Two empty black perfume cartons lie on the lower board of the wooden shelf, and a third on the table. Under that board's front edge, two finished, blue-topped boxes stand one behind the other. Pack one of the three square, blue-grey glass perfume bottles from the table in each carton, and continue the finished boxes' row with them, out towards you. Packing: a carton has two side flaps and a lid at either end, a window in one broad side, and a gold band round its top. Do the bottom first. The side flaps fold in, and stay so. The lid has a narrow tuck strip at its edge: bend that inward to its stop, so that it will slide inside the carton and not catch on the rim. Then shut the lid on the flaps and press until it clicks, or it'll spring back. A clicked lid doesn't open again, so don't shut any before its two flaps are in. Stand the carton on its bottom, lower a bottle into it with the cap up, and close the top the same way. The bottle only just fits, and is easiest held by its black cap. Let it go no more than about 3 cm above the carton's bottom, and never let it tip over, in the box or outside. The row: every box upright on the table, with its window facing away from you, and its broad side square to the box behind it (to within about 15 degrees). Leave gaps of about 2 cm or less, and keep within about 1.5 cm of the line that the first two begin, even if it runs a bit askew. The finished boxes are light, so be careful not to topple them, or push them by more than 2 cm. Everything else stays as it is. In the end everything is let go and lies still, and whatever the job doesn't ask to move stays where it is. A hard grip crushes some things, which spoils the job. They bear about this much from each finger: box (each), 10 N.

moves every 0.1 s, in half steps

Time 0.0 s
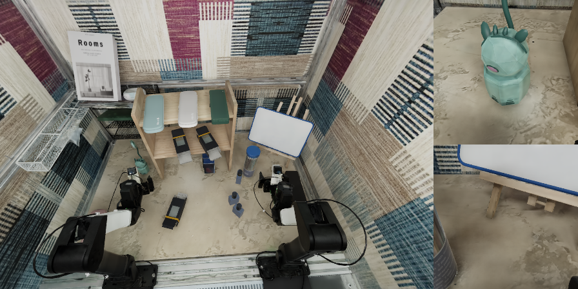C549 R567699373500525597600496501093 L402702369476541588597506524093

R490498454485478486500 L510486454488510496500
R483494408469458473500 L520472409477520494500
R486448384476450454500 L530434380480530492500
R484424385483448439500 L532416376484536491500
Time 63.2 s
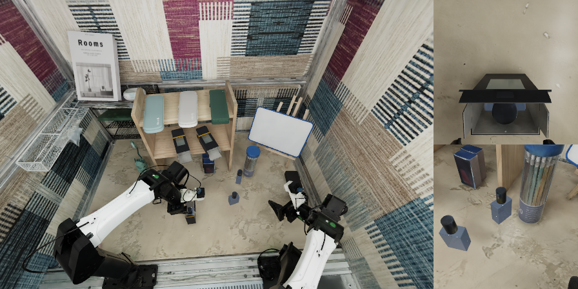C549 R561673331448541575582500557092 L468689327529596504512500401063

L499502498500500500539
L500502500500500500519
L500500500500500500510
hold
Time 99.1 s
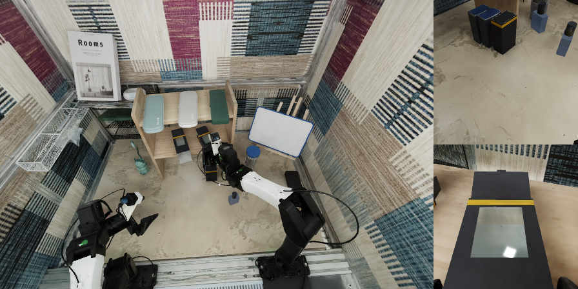C549 R492666390457528586589498546076 L436672321563543564571501430092

R499502498500500500495
R499502498500500500495
R502504499500500500495
R502504499500500500495
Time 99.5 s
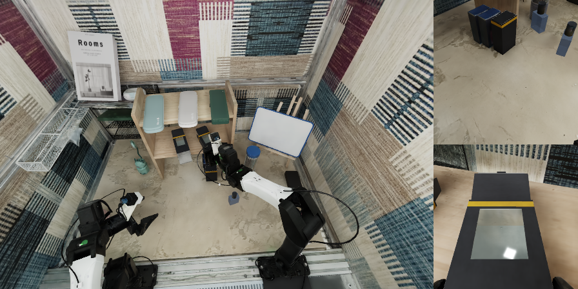C549 R492666390456528586589498546069 L436672321563543564571501430092

R502504499499500498495
R501506497499500498495
R502506499499500498495
R502506499497500499495
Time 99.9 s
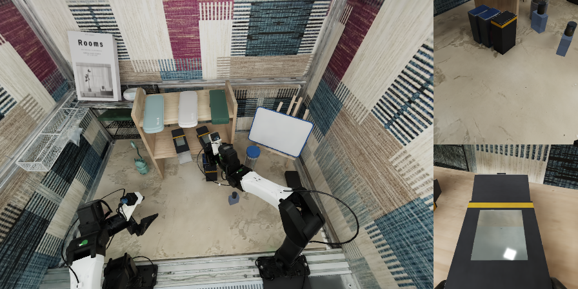C549 R492666390456527586589499546062 L436672321563543564571501430092

R502506499
R501506497
R501506497
R502506499
R506494491
R510480483496502498500
R526476456
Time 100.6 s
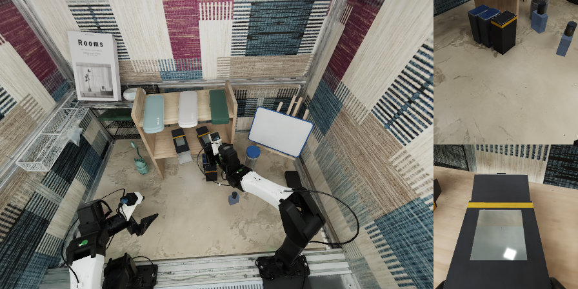C549 R492666389457528586589498546061 L436672321563543564571501430092

R542470427
R555468404
R555464397
R542456396509498499500
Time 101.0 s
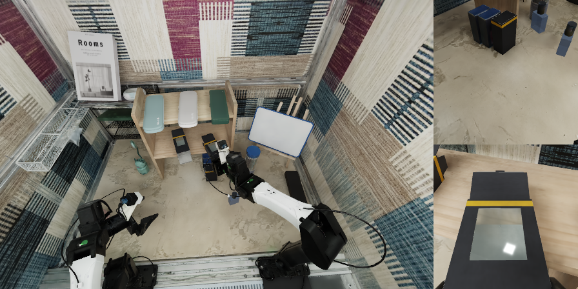C549 R501665375457532585589497546061 L436672321563543564571501430092

R536452397517494496500
R509458397534480475500 L515492511483484478500
R488470394548468453500 L529482521466468458500
R466480404561460437500 L545474523450458435500
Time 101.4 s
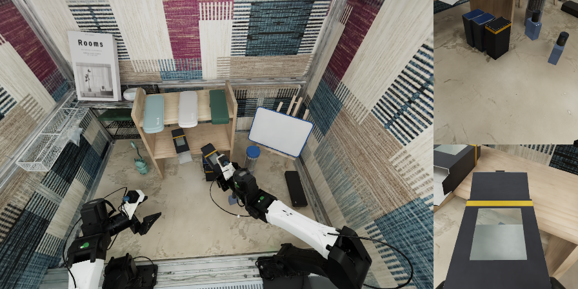C549 R502664357451529582581479556061 L441669321566541563572490432092

R457478416571456430500 L545478527437450419500
R455470424580458429500 L542484529428448409500
R454460425585458432500 L542482529426448403500
R453456421590458436500 L539476529428452402500
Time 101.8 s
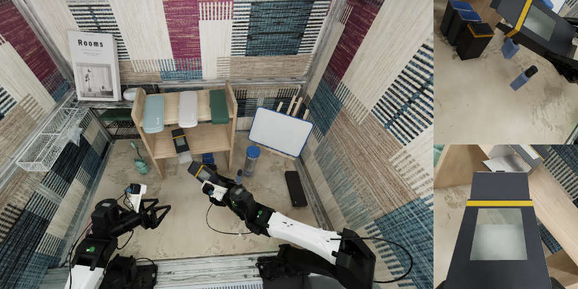C549 R493667343439526575547435560061 L450667322571535561567441456092

R454456422592458439500 L540470526429458401500
R454464422595458440500 L536468528431462399500
R453468421595458440500 L535468530433466398500
R469462448571472461500 L537482523427472400500
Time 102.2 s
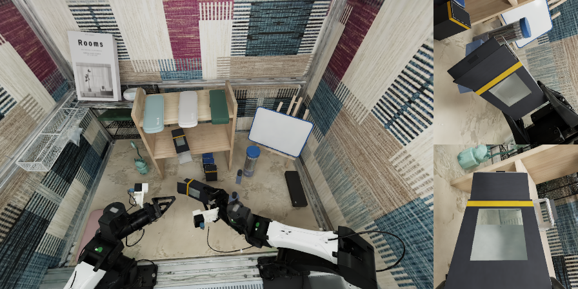C549 R485669329428521566505407536061 L458664323576523561535407490092

R486456476546486483500 L539494517422478403500
R497456499528498498500 L526498516441484429500
R502460503518502505500 L509498516465486456500
R502462503513502508500 L497490517484488477500
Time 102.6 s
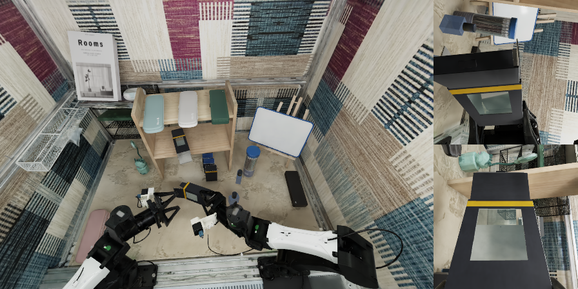C549 R484668328426519565496403524061 L463664323579515560504402519092

R501464502510502510500 L495494513494490487500
R500468500507500510500 L495502511495494493500
R500474500504500509500 L495504511498494497500
R501482497502500506500 L497508507
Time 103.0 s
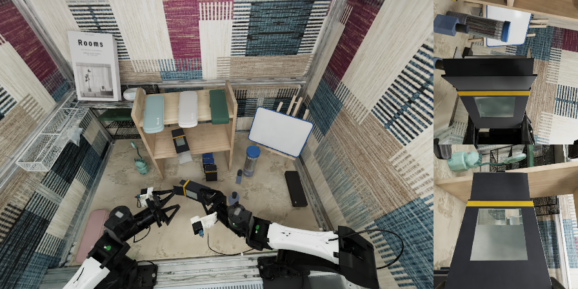C549 R484665328426514566499402520061 L462662324578512562499402521092

R499490498 L499510506
L498508504
L499504503
hold
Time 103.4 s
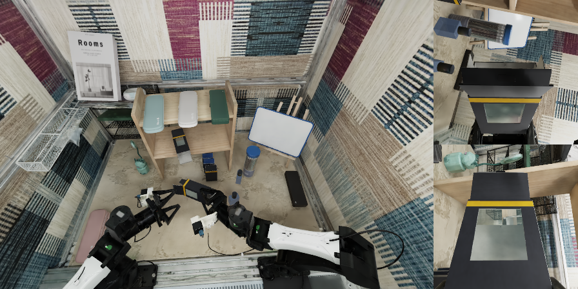C549 R484664328426513566500402520061 L462663325577513562499402521092

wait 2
L513496513503498501500
L526494528504496499500
L538496534
L538494537504496499500
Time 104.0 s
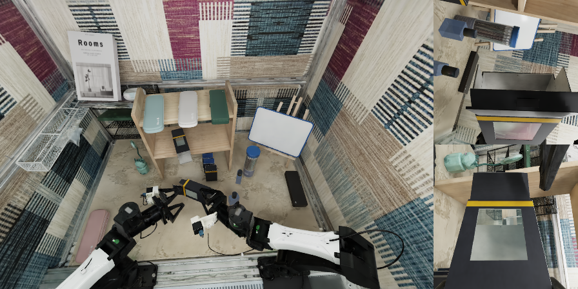C549 R484664328426513566500402520061 L467667328577517562502403524092

L523478526507496495500
L517466522510496493500
L517462522510496493500
R496498498 L523462523510496493500
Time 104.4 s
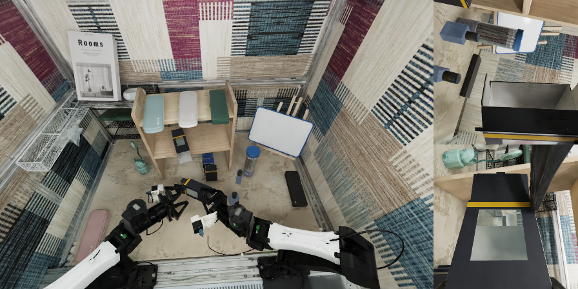C549 R485664329427513568501402520061 L470668331576517562502403524092

R496500498 L521464524507498493500
R495502496 L517470522505498494500
R495500496 L516472516505498494500
R499500498 L515476511504500495500
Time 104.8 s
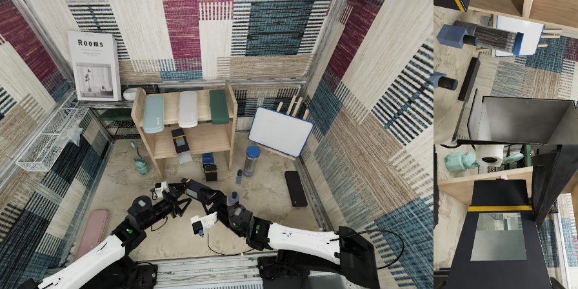C549 R484664328426514566500402521061 L473669334576517563502403524092

L517476510504500495500
L516478513
L513478508
L509476506
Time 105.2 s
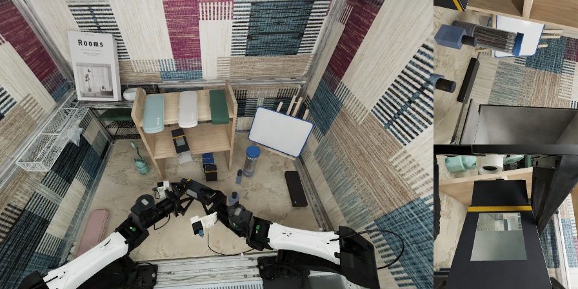C549 R484664328426514566500402521061 L475669336576517563502403524092

L505476504
L505476504
L505476504
L504476502
L504478502
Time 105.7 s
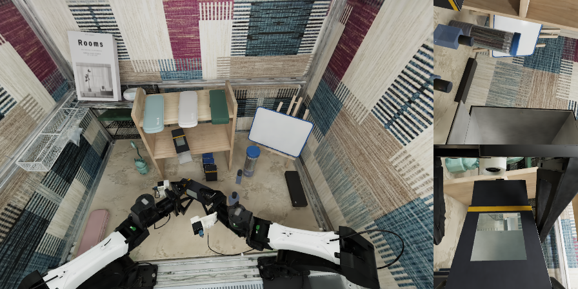C549 R484664328426514566500402521061 L475668336576516563501403523092

L503486501
L502492499
hold
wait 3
L501496502501500502495
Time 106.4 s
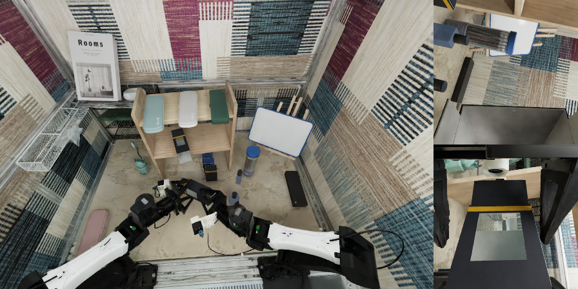C549 R484664328426513566500402520061 L475667336576515563500403523091

L501494502501500502495
L502492503501500502495
L502498503501502504495
L501504502499502506495
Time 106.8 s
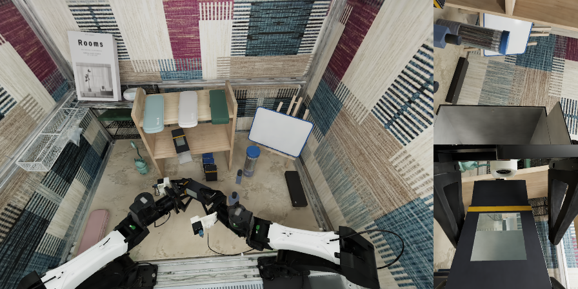C549 R484664328426513566500402520061 L476663337576513564499402521083

L500510500497502507495
L500516500497500507495
L500518500497500507495
L500516500497500507495
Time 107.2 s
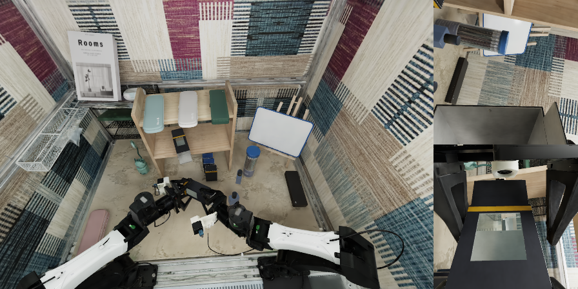C549 R484663328426513566501402520061 L476663337576513564499402521076

L500516500497502507495
L500514500498502504495
L500512500498500504495
L500508500499500503495
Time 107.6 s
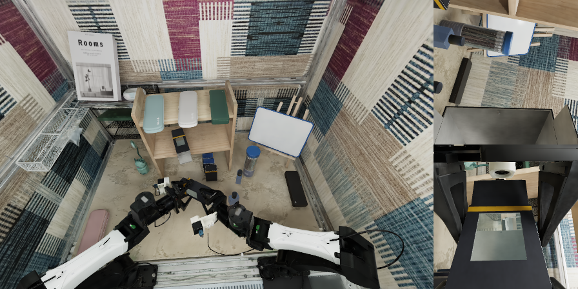C549 R484663328426513566501402520061 L476664337576515564501402522069

L499506498498500501495
L499504498500500500495
L500502500500500500495
L498502501500500500495
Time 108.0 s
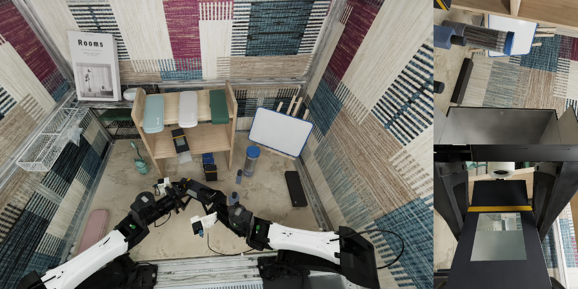C549 R484663328426513566501402520061 L476665337576516563502402522062

L498502501500500500495
hold
hold
hold
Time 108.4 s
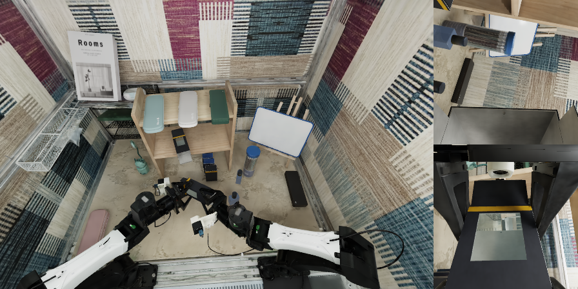C549 R484663328426513566501402520061 L476665337576516563502402522061

R500504500499500498532
R500502500499500498532
R500502500499500498518
hold
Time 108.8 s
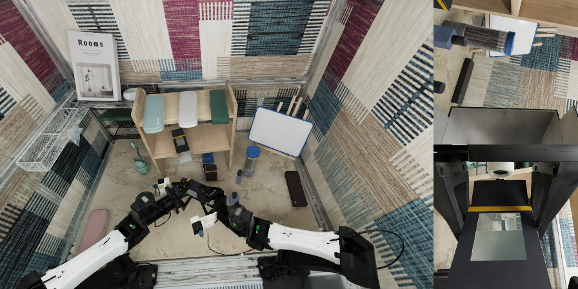C549 R484663328426513566501402520092 L476665337576516563502402522061

hold
hold
R512500497501500502500
R526498492502500506500
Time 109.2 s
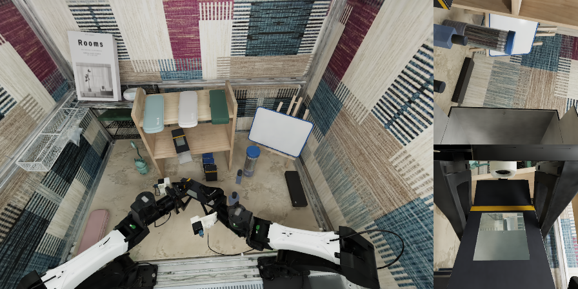C549 R484664328426514566500402520092 L476665337576516563502402522061

R535496488503500508500
R537494487503500508500
R530492491503500508500
R519498496
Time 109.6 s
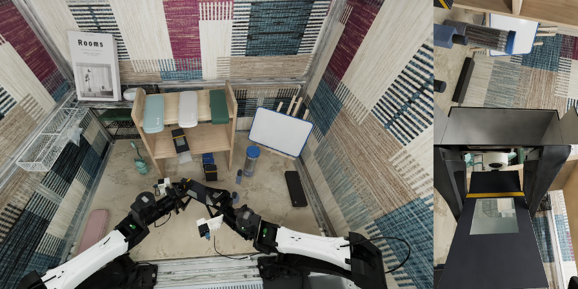C549 R489663326426510566504402519092 L476665337576516563502402522061

R517504496
R517504496501500502500
R521502495501502504500
R524502496
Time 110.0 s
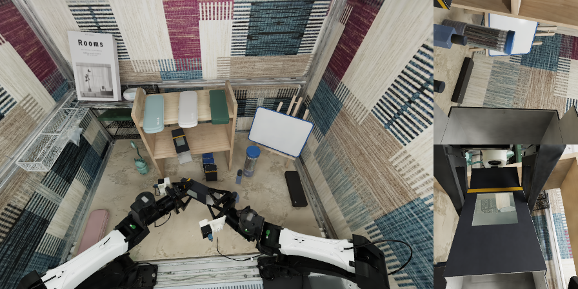C549 R491663325425508566505402518092 L476665337576515563502402522061

R519502496501502504500
R515502497
R510504500
R506504501
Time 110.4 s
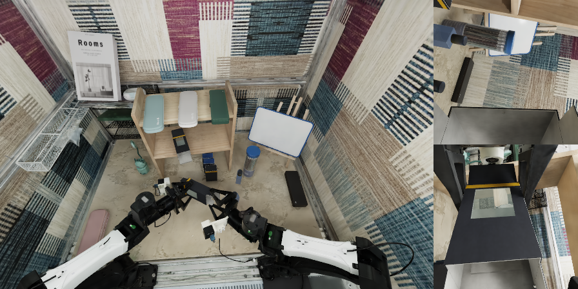C549 R493662324426507566506402518092 L476665337576515563502402522061

R506504501
R506504501
R506504501
R506502501
R504500502
R504498502
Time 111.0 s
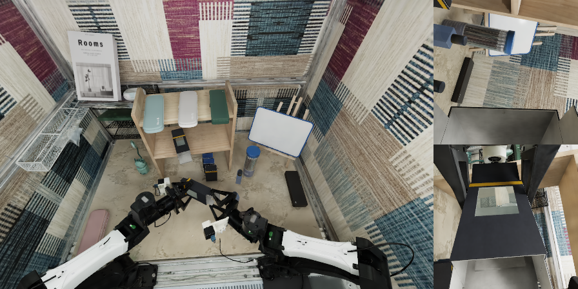C549 R493663324426508566506402518092 L476665337576515563502402522061

hold
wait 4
R495494496502506499500
R493492493501514497500
R492492496501514497500
